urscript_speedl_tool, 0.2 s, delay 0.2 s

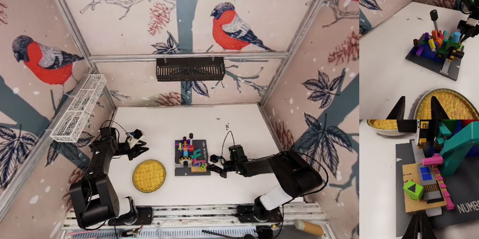R 154 852 346, -82 56 13, 16 1 99, 2. L -186 699 400, 76 52 39, 46 0 -89, 32. Camera 883, -1 77 64, 100 1 0

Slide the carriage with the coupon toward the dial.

speedl(in_tool([0.016, -0.007, 0.018, 0.00, 0.00, 0.00]), a=5) # right
rq_move(249) # right
speedl(in_tool([0.000, 0.000, 0.000, 0.00, 0.00, 0.00]), a=5) # left
rq_move(164) # left
